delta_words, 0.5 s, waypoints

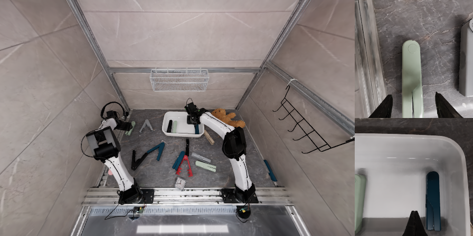R 127 682 540, 5 86 51, 100 -1 -8, 0. L -422 740 524, 9 87 48, 98 -1 -17, 55. Camera 801, 0 76 64, 100 0 0

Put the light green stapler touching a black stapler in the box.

L left 1 down 39 away 21 ccw 1 close 43
